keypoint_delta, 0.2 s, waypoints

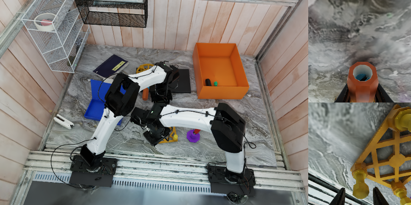R 25 838 312, 4 100 2, 78 -5 62, 39. L 46 869 505, 1 98 -18, 99 1 12, 29. Camera 894, 1 85 52, 100 -1 0

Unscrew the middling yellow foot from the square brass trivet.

R500497502491500499498501505 L503501496489500498508500501
